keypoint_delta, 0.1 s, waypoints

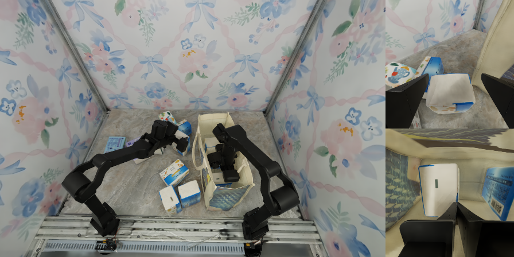R 153 725 344, -2 99 -14, -11 14 98, 0. L -59 697 536, 56 48 68, 76 2 -64, 85. Camera 867, 1 77 63, 100 -1 0

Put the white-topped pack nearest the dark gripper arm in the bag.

R500504492500499496500501504 L501500506502503498494505502
